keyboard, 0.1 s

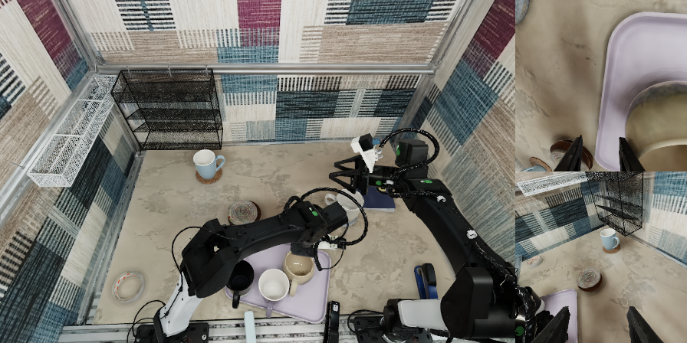R 212 590 476, -88 26 40, 45 19 87, 54. L 122 788 358, 1 96 29, -15 29 -94, 33. Camera 883, -1 78 63, 100 1 0

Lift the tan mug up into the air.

L> f1
